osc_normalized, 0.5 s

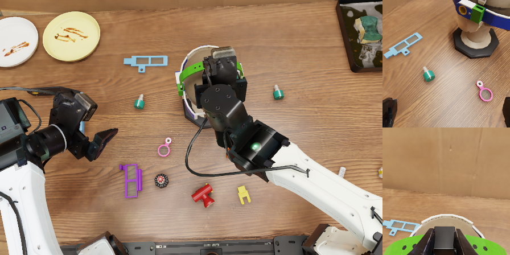R 390 -8 280, 96 12 -26, 12 -99 1, 17. L 294 250 224, 58 -57 -58, -71 -71 0, 89. Camera 36 34 888, 33 1 -94, -3 -100 -3

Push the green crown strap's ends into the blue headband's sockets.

[0.001, 0.001, 0.001, -0.006, 0.005, -0.003, 1.00, 0.000, 0.000, 0.000, 0.000, 0.000, 0.000, -0.90]
